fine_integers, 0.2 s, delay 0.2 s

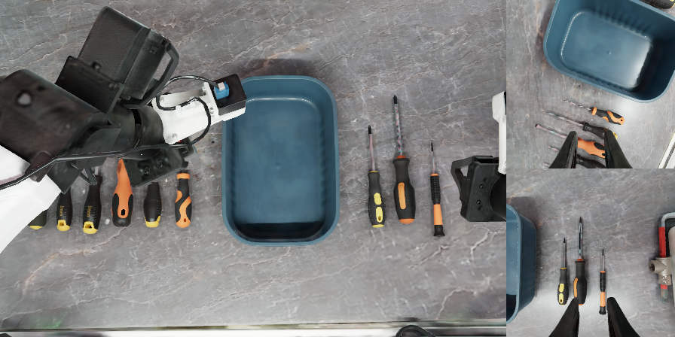R 256 -272 150, 45 13 -88, 1 -99 -14, 28. L 291 83 173, 12 -34 -93, -94 -34 1, 27. Camera 159 -1 777, 16 0 -99, -1 -100 0
25600,-27244,14991,-29228,277,-6981,2823,29108,8328,17269,23662,-16617,4395,2704

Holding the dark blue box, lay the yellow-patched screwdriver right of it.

done
